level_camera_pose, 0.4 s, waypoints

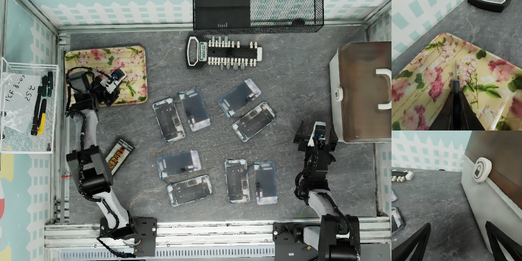R 418 1374 144, 21 37 91, 97 -17 -16, 93. L -279 1436 311, 46 70 55, 67 13 -73, 11. Camera 1457, 0 100 9, 100 0 0
R605844286521537591597483484093 L430859328546570555567513427011

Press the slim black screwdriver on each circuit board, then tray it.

L433849326546570554567512427000
